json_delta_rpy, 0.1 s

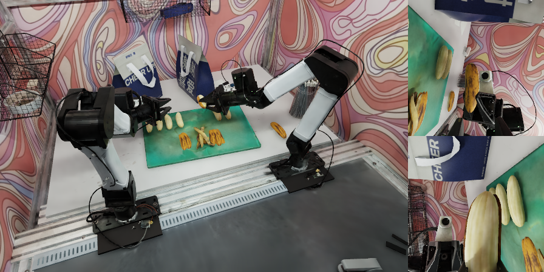R 302 -49 139, 55 76 -34, -18 -29 -94, 24. L 309 90 161, 44 -88 -16, 18 -9 98, 30. Camera -475 210 709, 70 -23 -67, -32 -95 -1

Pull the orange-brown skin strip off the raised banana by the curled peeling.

{"right": {"position": {"x": 2.2, "y": 3.1, "z": 2.2}, "rotation": {"roll": 1.2, "pitch": -0.2, "yaw": -0.1}, "grip": 0.25}, "left": {"position": {"x": 2.0, "y": -1.2, "z": 1.4}, "rotation": {"roll": -0.6, "pitch": -0.4, "yaw": 0.5}, "grip": 0.33}}
